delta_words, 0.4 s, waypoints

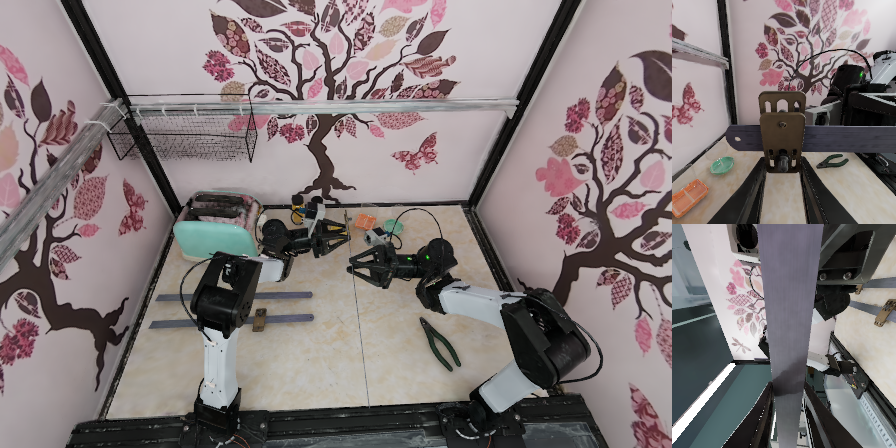R 53 608 417, -99 -11 -7, -11 99 -6, 27. L 35 647 549, 99 -13 8, 7 -6 -100, 31. Camera 889, 1 74 67, 100 -2 0

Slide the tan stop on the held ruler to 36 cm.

R up 3 away 3 tipaway 1 cw 2 tipleft 1 close 27 L right 4 up 7 near 34 tipaway 2 cw 1 close 11
